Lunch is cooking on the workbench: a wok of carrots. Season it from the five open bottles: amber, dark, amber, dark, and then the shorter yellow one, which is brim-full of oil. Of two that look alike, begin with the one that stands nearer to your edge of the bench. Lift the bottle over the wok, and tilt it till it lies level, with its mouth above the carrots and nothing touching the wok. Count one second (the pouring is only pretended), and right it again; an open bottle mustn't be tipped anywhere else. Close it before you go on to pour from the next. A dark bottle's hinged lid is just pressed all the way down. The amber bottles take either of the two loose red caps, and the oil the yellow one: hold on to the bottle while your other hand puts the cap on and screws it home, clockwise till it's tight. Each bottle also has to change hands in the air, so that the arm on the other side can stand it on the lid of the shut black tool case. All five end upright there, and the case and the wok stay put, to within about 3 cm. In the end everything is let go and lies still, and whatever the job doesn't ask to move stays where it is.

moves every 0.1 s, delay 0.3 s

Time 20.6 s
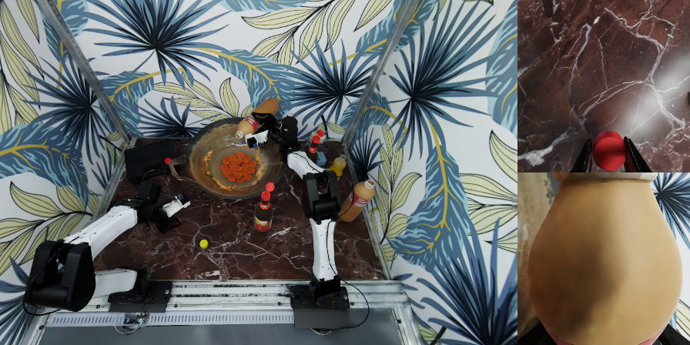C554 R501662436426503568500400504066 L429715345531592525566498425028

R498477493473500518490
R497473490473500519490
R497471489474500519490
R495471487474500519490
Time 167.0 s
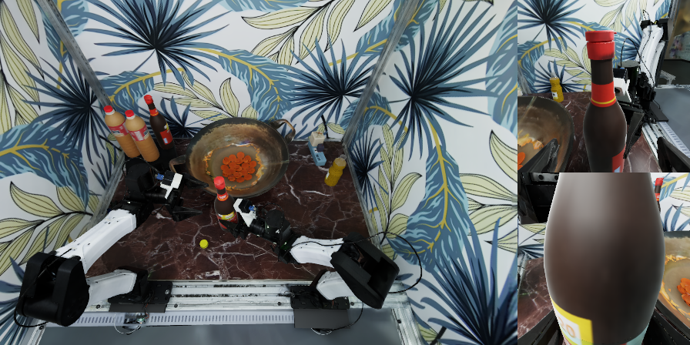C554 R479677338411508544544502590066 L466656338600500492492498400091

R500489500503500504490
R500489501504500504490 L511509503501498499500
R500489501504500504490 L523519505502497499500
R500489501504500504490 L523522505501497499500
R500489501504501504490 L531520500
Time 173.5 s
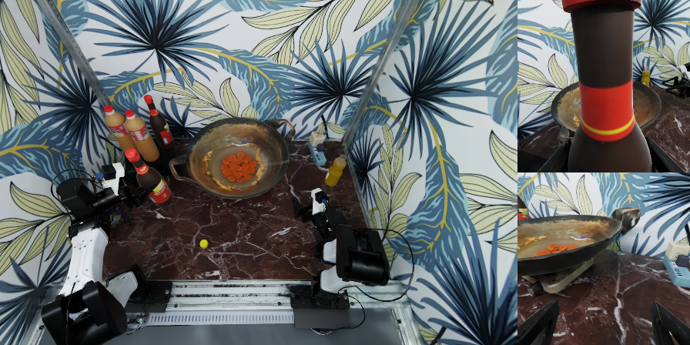C554 R551689365461505592592502539086 L422649355577500564564505423066

R532503518501511499500 L462509534493482496490
R535503519501512499500 L462508536493482496490
R542507522500515499500 L459506540494481496490
R534506518499512499500 L463506535495483497490
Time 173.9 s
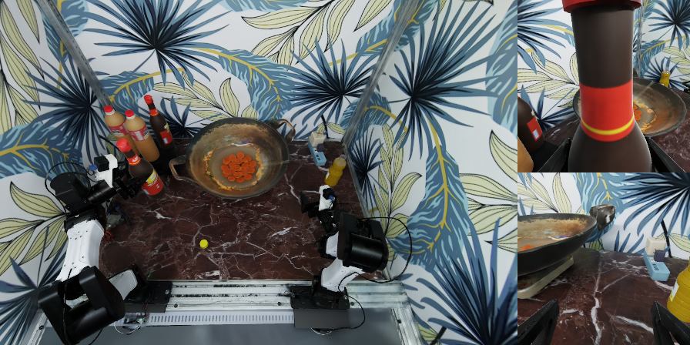C554 R561691371472505596596502528086 L414648363569501573572504431066

R534506518500512499500 L462508535495482497490
R536508519499513499500 L461507536496482497490
R542513521498515499500 L457506540496480497490
R534509517499512499500 L463506533497483498490
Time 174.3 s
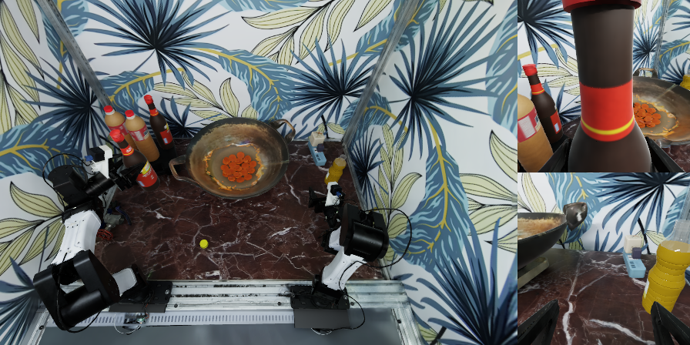C554 R572693376484505599599502516086 L406648372560502580580502440066

R534510517499512499500 L462505533497482498490
R536511519499512499500 L461504535498482498490
R541512522499514499500 L456504540498480498490
R532509516499511499500 L464504532499483499490
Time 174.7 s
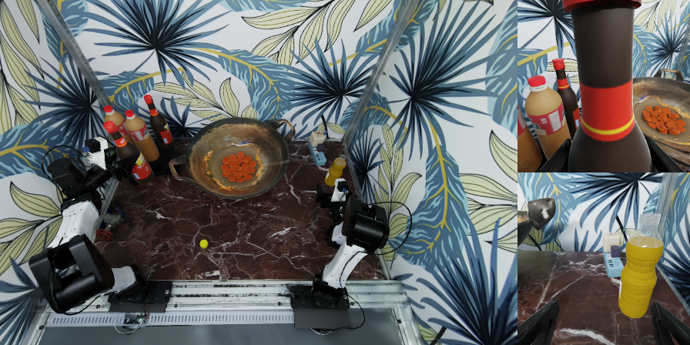C554 R582696382496506600600502504086 L398649381549503587587499451066

R519507508498507500500 L463505531499483499490
R509505503498504500500 L463504532500483500490
R505505502498502500500 L461503535501483500490
R504505502 L467502530501485500490
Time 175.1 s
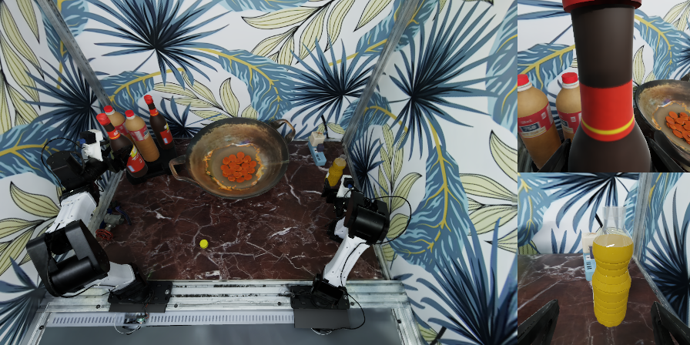C554 R592698388507506600600501493086 L388650390537505593593498463066

R504505502 L471503525501486500490
R504505502 L475501522502488500490
R504505502 L478500521502490501490
R502506501 L479499519503491501490
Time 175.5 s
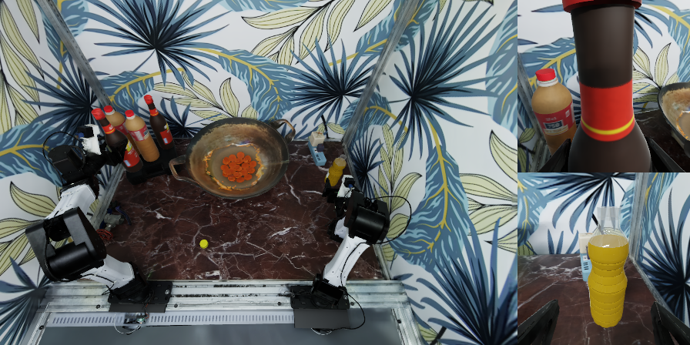C554 R593698388508506600600501492086 L380653398526507596597496474066

R501506500 L481498517503491501490
R500504500 L483497515504492501490
L484495514504493501490
L485494513504493502490
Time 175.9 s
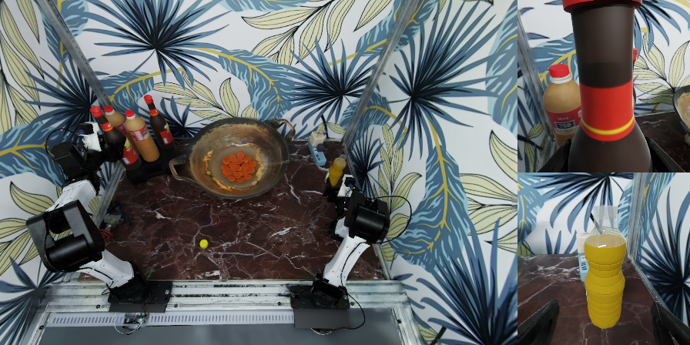C554 R594699388509506599600501491086 L376655403520509598598496481066

L484493513504493502490
L485493512504493502490
L487494510504494502490
L489495507504495501490
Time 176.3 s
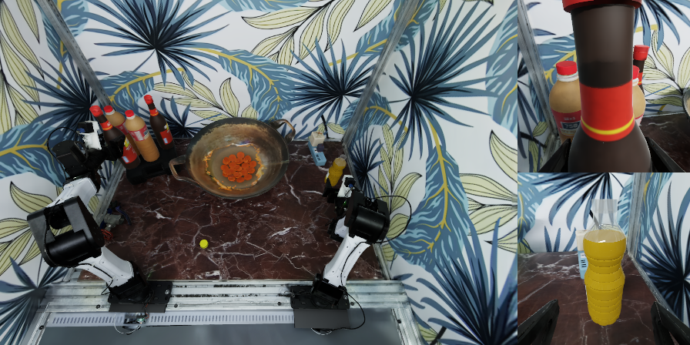C554 R594700388509508599600502491086 L373656405516510598599495484066

L491495506504496501490
L491494506504496501490
L492494506504496501490
L492494506504496501490
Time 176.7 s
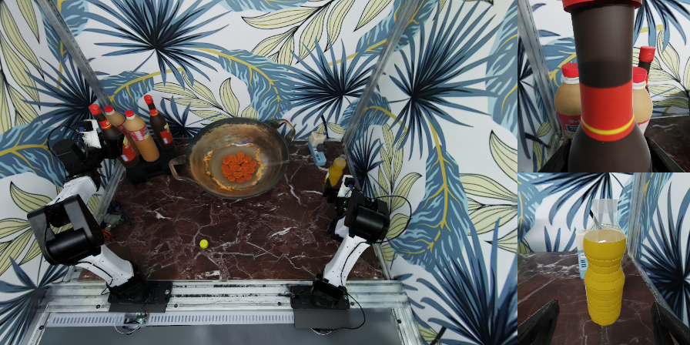C554 R594700388509508599600501491086 L372656406514510598599496486066

L492494505504497502490
L494493503504498502490
L497493501503499502490
L499494500
L500496499
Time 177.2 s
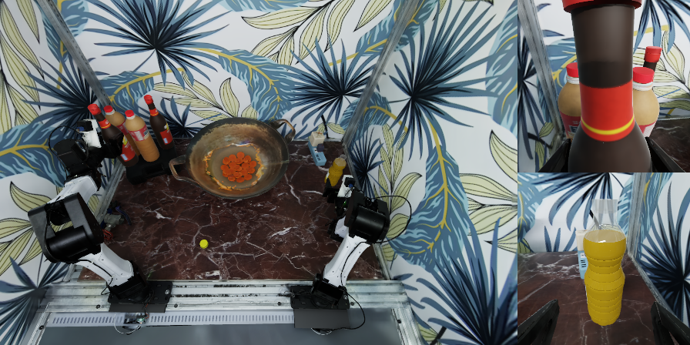C554 R594700388509508599600501491086 L371656408512509599599496488066

L500498499
hold
hold
R501502513501503500500 L500508499502500501490
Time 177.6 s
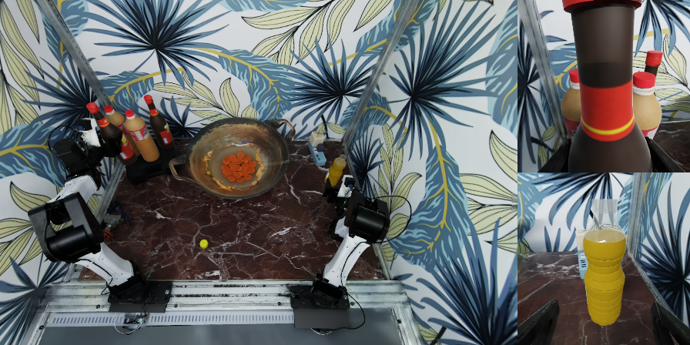C554 R594700388509508599600501491086 L370655408511507599599497489066

R503504527502506500500 L500518499503500501490
R505509538503505500500 L501529499
R504513541502503500500 L501544498
R505512527 L501544498496500498490
R503509521501502501500 L501543497495500498490
R501508518 L502538496496500498490
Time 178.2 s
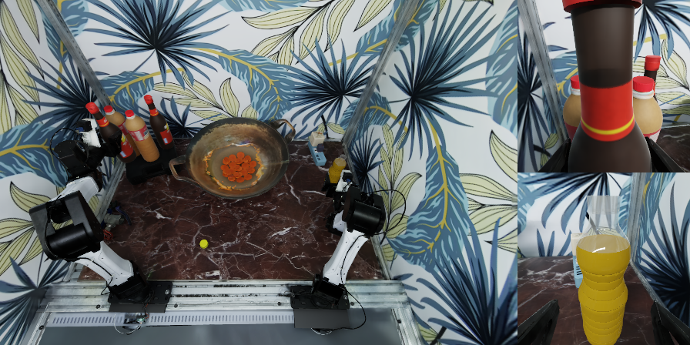C554 R595701397512505599599500488086 L370655408511501599599501489066

R499507514 L502533496
R498507508 L502534496
R497507501 L502536496497500499490
R497506501 L503538496496500498490
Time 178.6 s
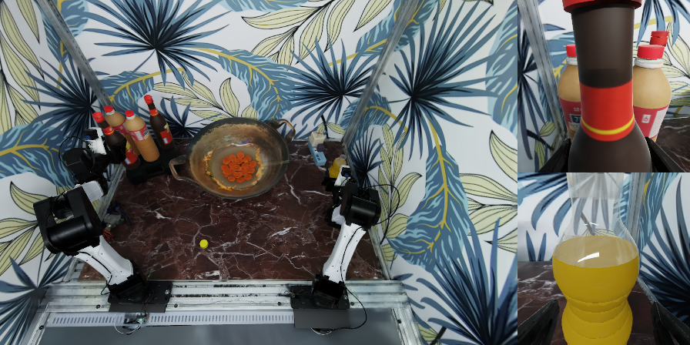C554 R597703405514502599599499486086 L370665409511504599599499489066

R497506501499499502460 L503531495496500498490
R496506501499499502460 L503524495497500498490
R497505501499499502460 L502517495497500499490
R498505500499500501460 L502518495497500499490
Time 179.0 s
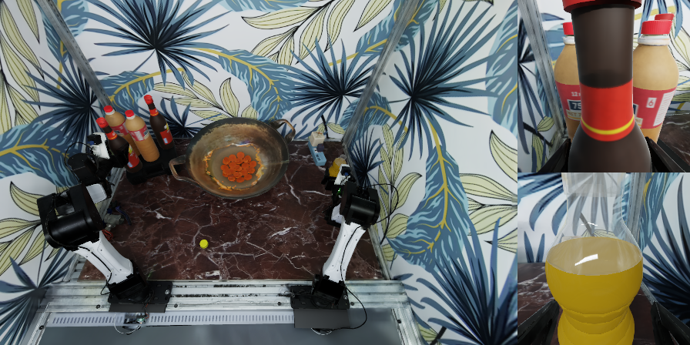C554 R597703406514502599599499486077 L369671409511504599599499489066

R497505500499499501460 L503519495496500498490
R497505500499499501460 L503520495496500498490
R498505500 L502518496496500498490
R498505500 L501516497495500498490
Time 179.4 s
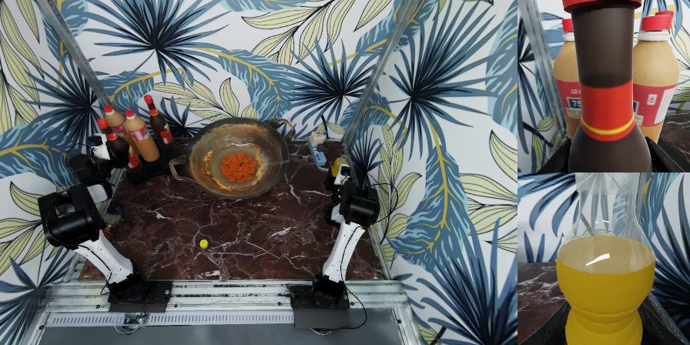C554 R597704406515502599599500485058 L370672409511503599599500489066

R498494499500499500490 L501516498495500497518
R498484499502500500490 L501516499495500497518
R499484499 L501516499495500497517
R499485499 L500526499490500495500
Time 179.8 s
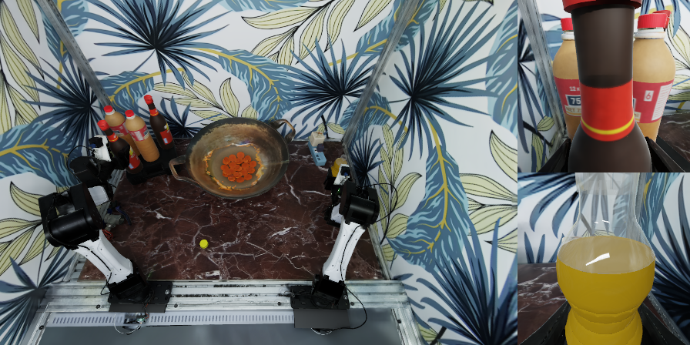C554 R597703406515501599599500485058 L370672408511502599599500489066

R499485499 L500532499487500493500
R500485499 L500533499486500493500
R500485499 L500528485486501493500
R500485499 L500522470487502493500
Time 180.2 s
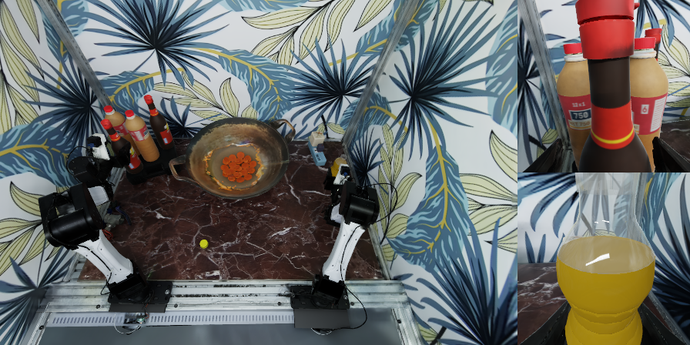C554 R597704407514502599599500486058 L370667408511495599599505489083

R500485498 L501514470489502494500
R500485499503500498490 L500504464490501496500
R501486500504500498490 L503505462488501496500
R501486501505500497490 L505513463487501495500
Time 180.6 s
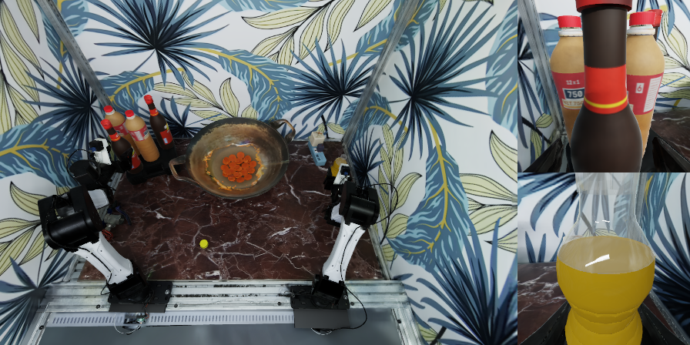C554 R596703406514503599599501486058 L371673403512502599599500488083

R498476501502499498490 L512521466484500496493
R495467502500498499490 L520530467480500496493
R492459502498497500490 L526536465477500497495
R486448505501495499490 L529536467476500498493
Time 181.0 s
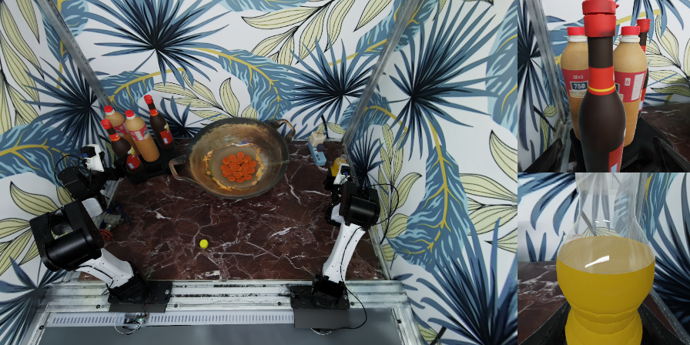C554 R596703406514505599599502486058 L372669392512506599599499489082

R480445507503494498490 L530539469476500499493
R476447508504492498490 L532544469474500499500
R481458508504493498490 L523541474477499499500
R481456509505493498490 L522539473477499500493
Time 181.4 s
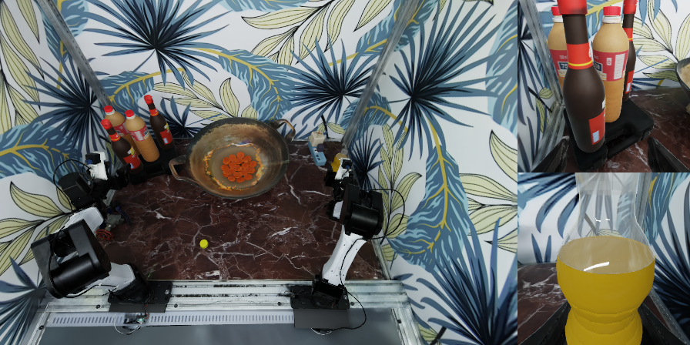C554 R594695406512511599599503487058 L379673383512519598599498488072

R480450511506493498490 L524538471477499501493
R475440512508492498490 L529539467476500501500
R479439512511492497490 L523534470479500501500
R478436511512492497490 L521534469478499501493
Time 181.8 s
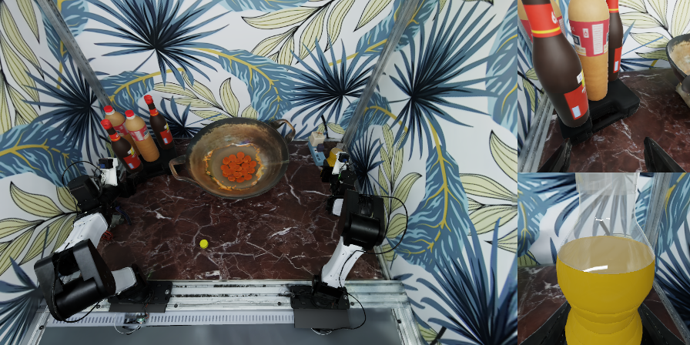C554 R587689406506516599600504494058 L387679377512533594599498488066

R478438511510492497490 L523536467476499501493
R474437511509492498490 L528537462475499502500
R477440510510492498490 L521533466478499502500
R477438509511492498490 L518534465477498502495
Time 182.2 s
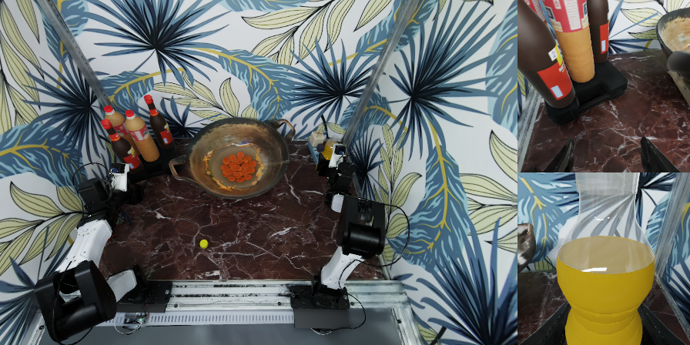C554 R579680408499516599600504501058 L396683371513545588599500486059

R476438509511493498490 L519534464476498502495
R472435509510492498490 L523533461475498503500
R476438508511493498490 L517527465479498503500
R475437507512493498490 L514526465479497503500
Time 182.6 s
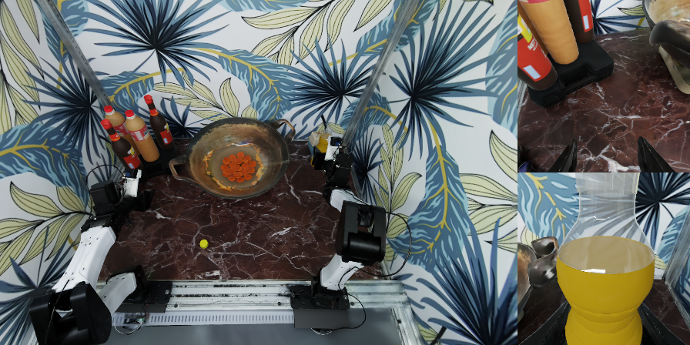C554 R571671410491516598600505508058 L404687364513557581599501483054

R474438507512493498490 L514525464479497504500
R468437508512492498490 L518525462478498504500
R473440507513493498490 L513519467481497504500
R470441506514493499490 L510517468481496504500
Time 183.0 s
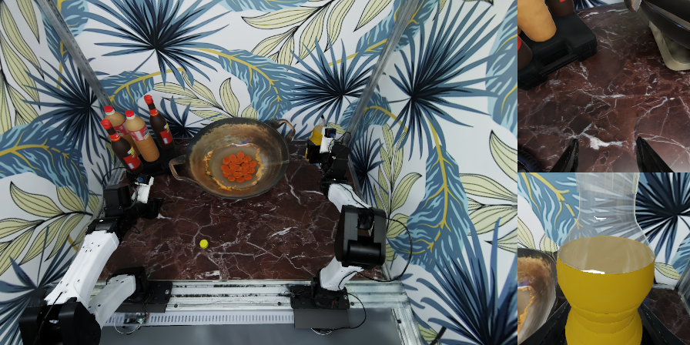C554 R563663411484516597599505515058 L412693357514568572598502480053

R468444506514493499490 L511515469481496505500
R461443507514492499490 L516515467480497505500
R469446507514494499490 L510515471482497505500
R469452508513495499490 L508516471482496506500
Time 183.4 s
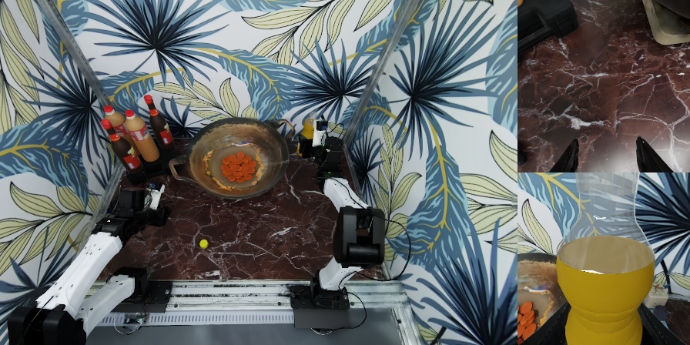C554 R553657413477516596597505523058 L420697350514577562597501477053

R469461509512495500490 L510516471481496506500
R462466511511494500490 L515517469480497506500
R468470512511495500490 L510514473483497506500
R468475513510496500490 L508514474483496507500
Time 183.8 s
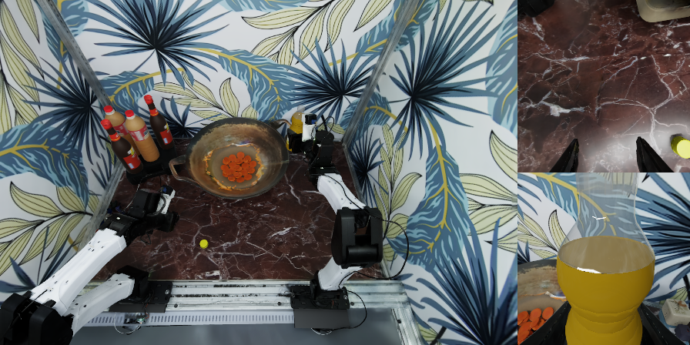C554 R541650413468512594595504531058 L428701344514585551597500474053

R469478513510496500490 L510514475482496508500
R463478515511496500490 L516515473480497508500
R469476513511496501490 L509513476483497508500
R468476513512496501490 L507511477483496508500
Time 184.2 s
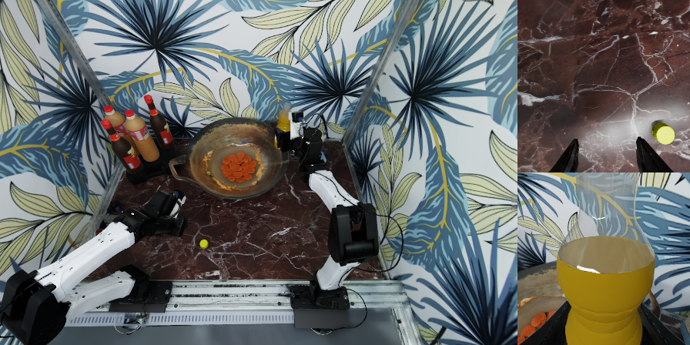C554 R528649414461512591592504539058 L436705338514591539596498472053

R468475514513496502490 L509511477482497509500
R464474515513496502490 L514512477481498509500
R469472514514496502490 L510511477483498509500
R472470513514496503490 L506508479484498509500
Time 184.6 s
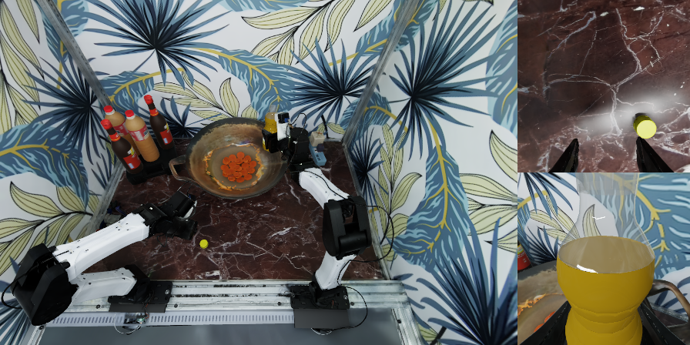C554 R516653416455515588589505545058 L444709334511596527596497471053

R479467513515498503490 L503505481486498509500
R481466513515498503490 L503505483486498508500
R482466512515498503490 L500505483487499508500
R484465511515498504490 L497504483488499509500
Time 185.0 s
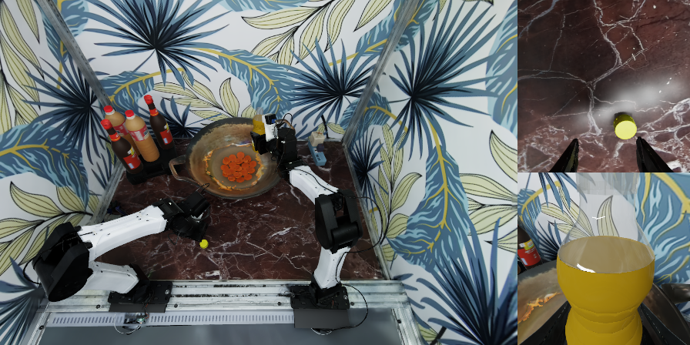C554 R506657417449517585586505550058 L452712332508598516596496471053

R487465511515499504490 L495503483489499509500
R489465511515499504490 L493502484489499509500
R489464511515499504490 L492502484490499509500
R489463511515499504490 L492502484490499509500
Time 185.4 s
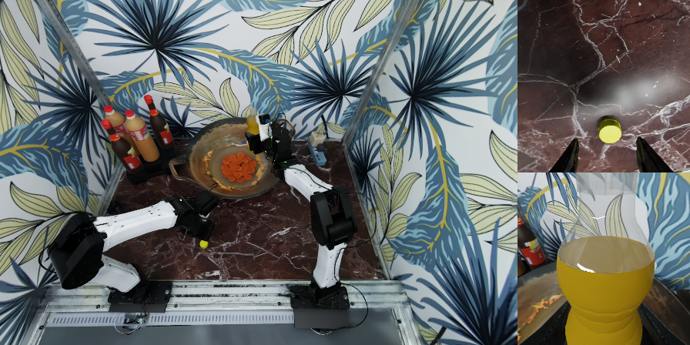C554 R500659418447517583585505553058 L457713332508599511596495471053

R489463510515499504490 L492502484490500509500
R491464510515500504490 L490502485490500509500
R494464509515500504490 L487501485491500509500
R496464510515501504490 L485501485492500508500
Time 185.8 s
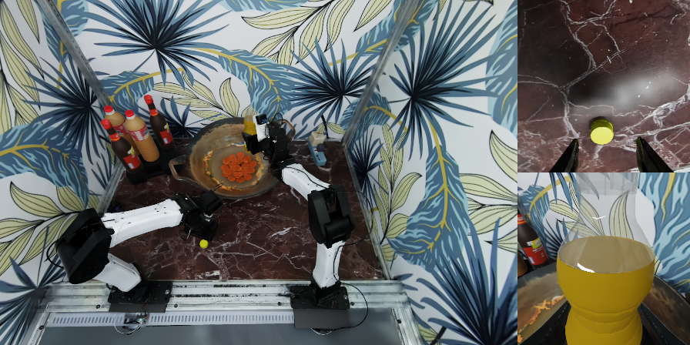C554 R498659418446517582584505554058 L459714331507599508596495472053

R498463510515501504490 L485500485492500508500
R498462510515501504490 L485500485493500508500
R498462510515501504490 L484500485493500508500
R499465508514501504490 L485501486493500508500
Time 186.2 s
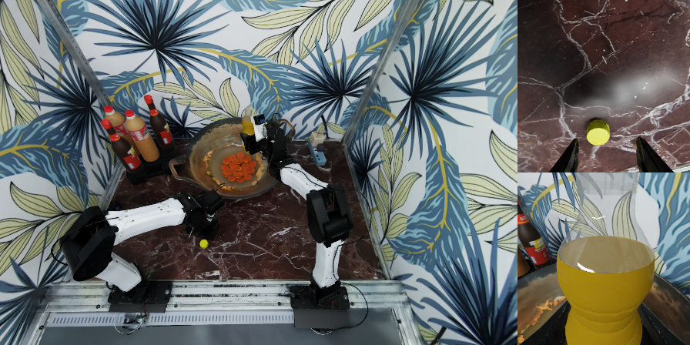C554 R496660418445517582583505555058 L460714331507600506596495471053

R499471504512500503490 L487501488494499507500
R500480502509500502490 L489501491495499506500
R500488501506500502490 L491501493497500504500
R500494501503500501490 L494500495498500503500
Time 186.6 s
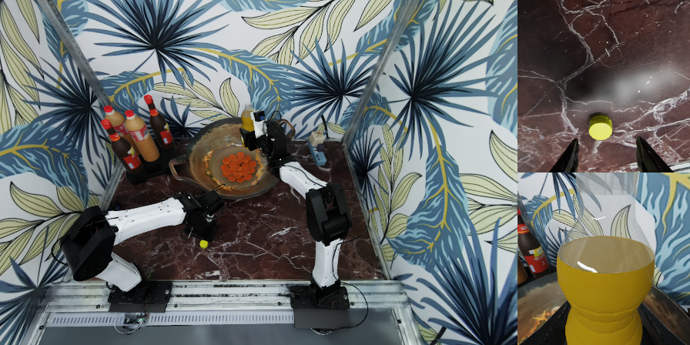C554 R496654420445510583584503555058 L459714329504600503596497472053

L497500498
hold
hold
hold
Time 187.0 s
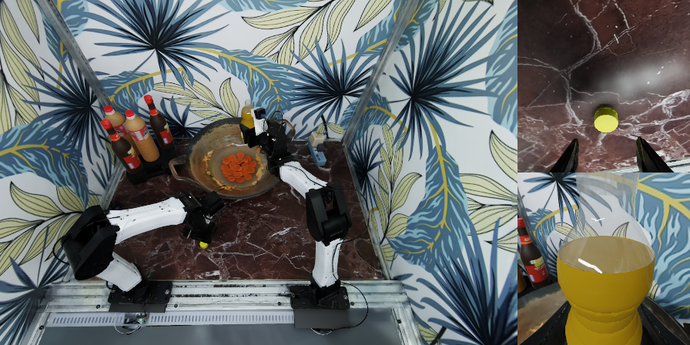C554 R495650421445503583583501555058 L457714327500600499596500472053

hold
R502500502504500493490 L502509501501501499500
R503498504509500486490 L504517500502501498500
R506499506513500481490 L503524499
R508501507515499478490 L500528496501502500500
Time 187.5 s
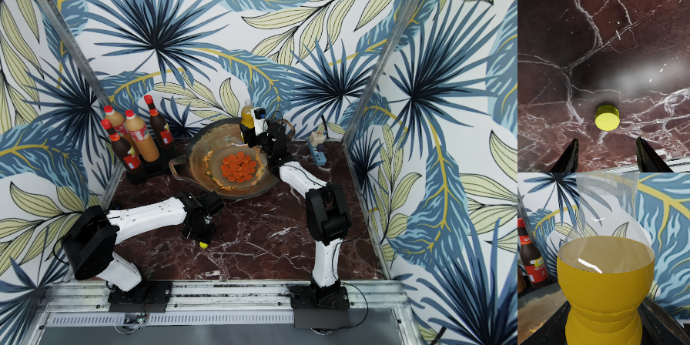C554 R495650421445503583583500555058 L456714327500600499596500472053

R509504507515499476490 L499525497
R511504507516500475490 L499521499
R511504506516499475490 L499516500
R510503505517499474490 L498513500501500500500
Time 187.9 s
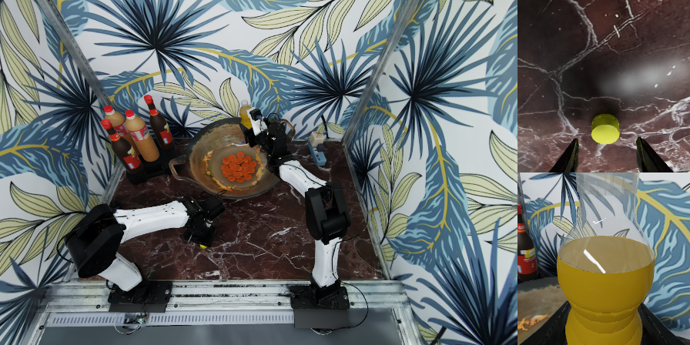C554 R496650422445503584582480554058 L457720326500600499596500471053

R509503504517498474490 L498509500
R509504504517498474490 L498507500
R508505504517498475490 L497505499
R508506504517498475490 L497505499
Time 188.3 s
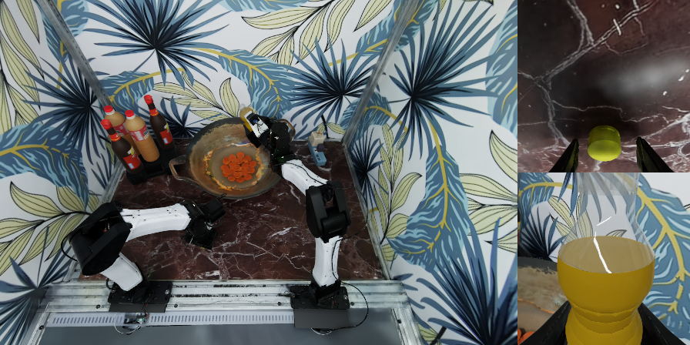C554 R499652424446503584574453549058 L457724326500600499596500471053

R508507504517499475490 L496505499
R508509504517499475490 L496505499
R507510503517499474490 L496504498500500501460
R507512502516498474490 L498503499500500501460
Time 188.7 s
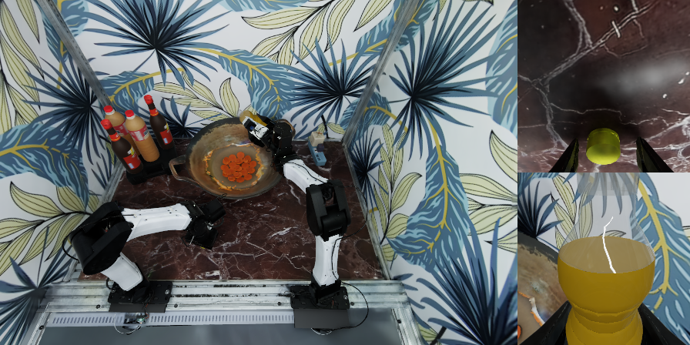C554 R501653426446503584559430540058 L457724326500600500596499471053

R507514501516498474490 L499501500500500500466
R507516501515499474490 L500500501500500500471
R506519500515499474490 L499500500500500500471
R505522499514499474490 L499500500500500500471
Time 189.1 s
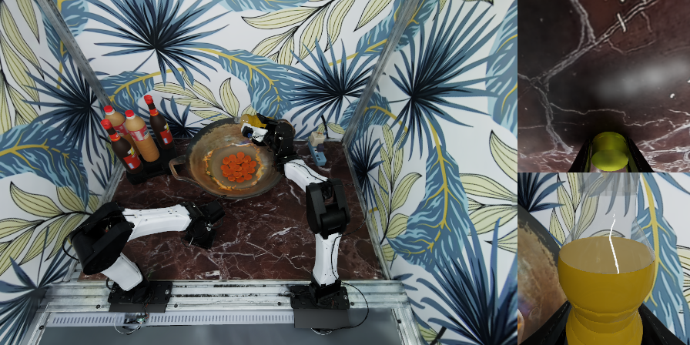C554 R503654428446502584539412527058 L456725325500600499596500471030

R504523498513499475490 L498491499499500501490
R504523498510499477490 L497483498
R504521498508499480490 L496477497499501502490
R504518498505499486490 L498478499
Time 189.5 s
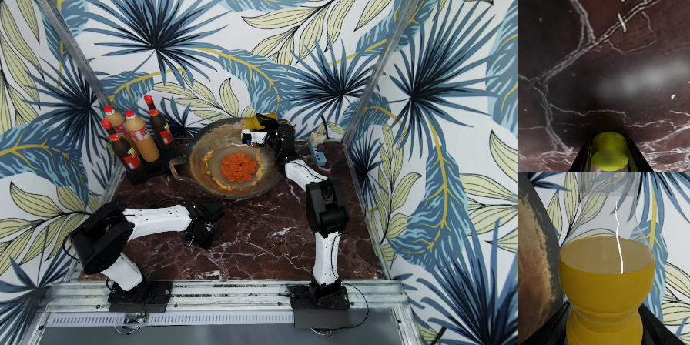C554 R504655428446500584517402511058 L456726325500600499596500471030

R504517498502499491490 L501477501
R504517498499499495490 L502480502501500498490
R503518498498499497490 L503480502
R503517498497499498490 L504480503502500497490
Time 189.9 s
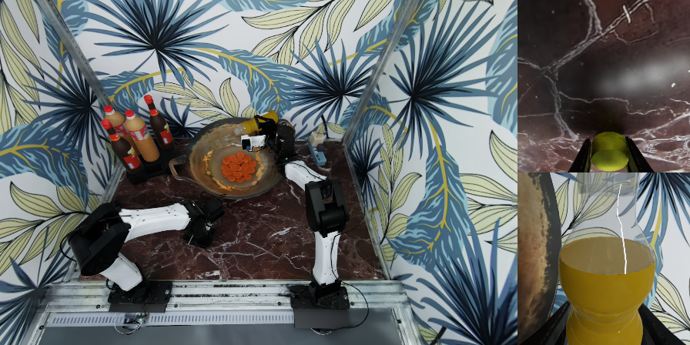C554 R504657429446500584500400500058 L455722324497600498596502470030

R503517498497499498490 L504480503502500497490
R503515498496499499490 L504480503502500497490
R502510499 L504480503
R501504499 L504483503
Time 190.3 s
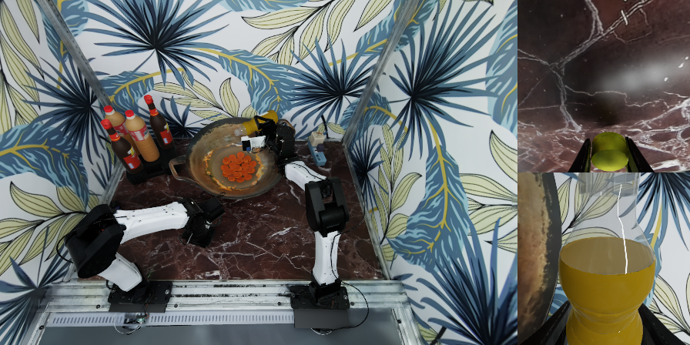C554 R504658428446500584498400499058 L455719325497600498596502470030

L504486502
L503488501
L503489501
L503489502
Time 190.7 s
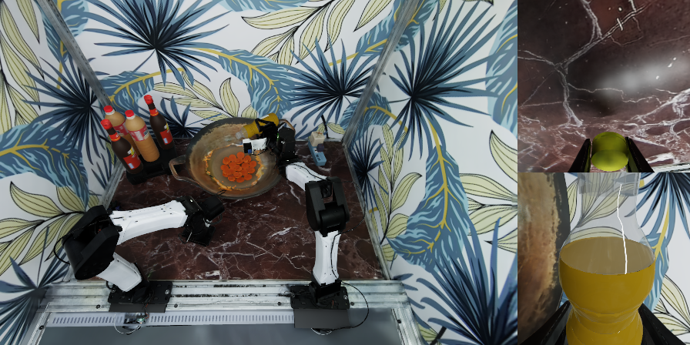C554 R505661428445503584497400501058 L456717325498600499596501470030

L504489502
L504490502
L502494501
hold
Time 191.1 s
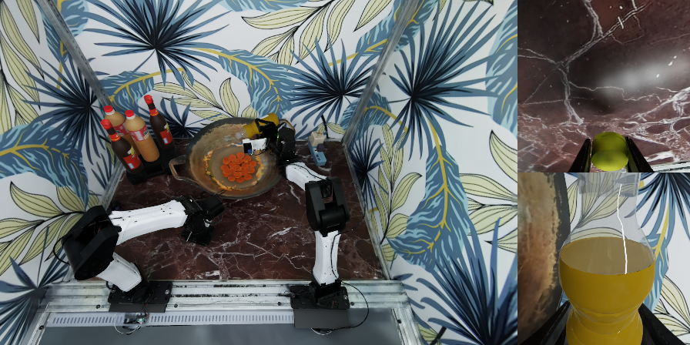C554 R505661428445503584497400501058 L455716325498600499596501470030

hold
hold
hold
hold
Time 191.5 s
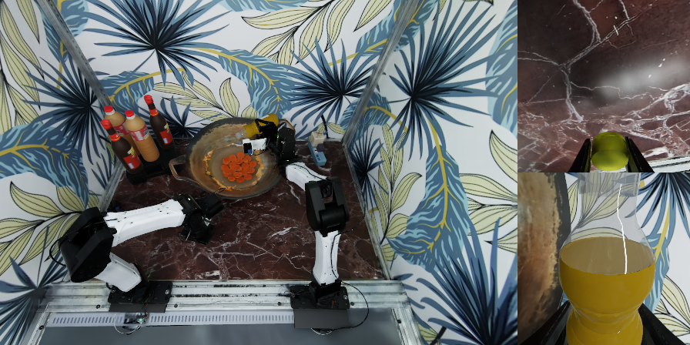C554 R505661428445503583497400502058 L456714326500600500596500470030

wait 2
R500497500496500506490
R500496500492501513490
R499493499488501519490
R499488499486501523490
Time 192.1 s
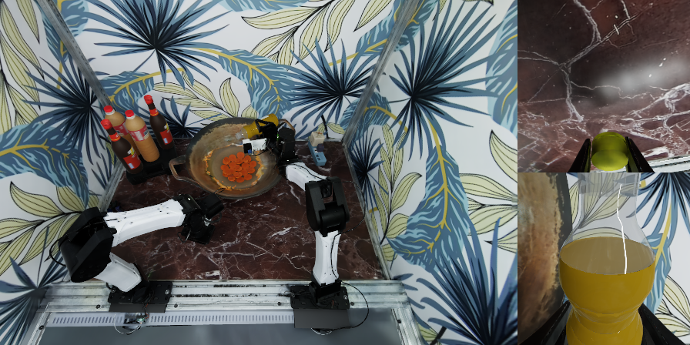C554 R505662428445504583498400503058 L456714326500600500596500470030

R499485499485501524490
R499480498486501525490
R497475497487501526490
R496469497488501527490
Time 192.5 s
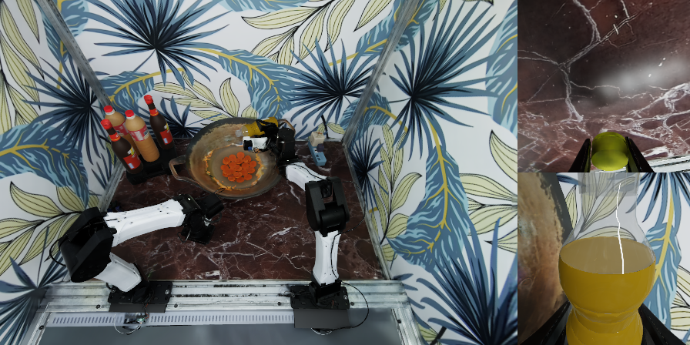C554 R505663428445506583514402516058 L456714326500600500596500470030

R494464495489501527490
R492460494489502527490
R491456493490502527490
R490453493491502528490
